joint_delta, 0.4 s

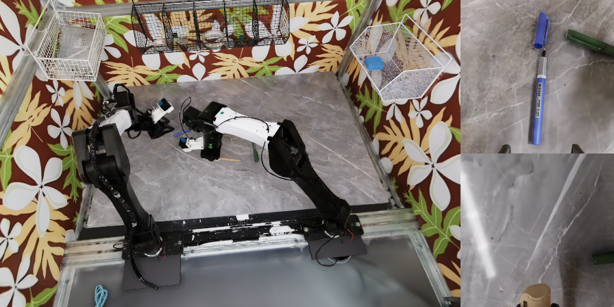R joints 51 139 128 -75 -3 -29, 292 88 61, -1 9 -100, 98 -18 -3, 17. L joints 7 112 76 -30 43 60, 438 248 92, 36 -63 -69, -89 -46 -5, 37. Camera -169 43 857, 51 -3 -86, -9 -100 -2

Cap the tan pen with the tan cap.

R504519437547535407483 L499575584383446584501
